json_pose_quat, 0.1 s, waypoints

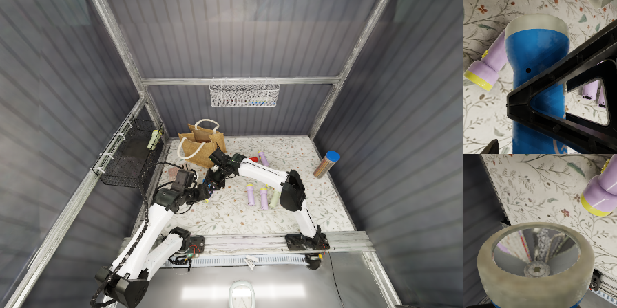R 225 190 173, -22 68 -70, -20 -74 -65, 34. L 188 190 181, 40 -42 -82, 9 -87 49, 61. Camera -133 62 875, 63 0 -77, -2 -100 -1
{"right": {"position": [0.225, 0.190, 0.173], "rotation": [0.359, -0.921, 0.055, 0.143], "gripper": 0.034}, "left": {"position": [0.188, 0.190, 0.181], "rotation": [0.238, 0.949, 0.095, 0.185], "gripper": 0.061}}

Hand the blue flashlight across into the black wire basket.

{"right": {"rotation": [0.360, -0.920, 0.052, 0.147], "gripper": 0.018}, "left": {"position": [0.192, 0.188, 0.175], "rotation": [0.235, 0.950, 0.096, 0.182], "gripper": 0.020}}
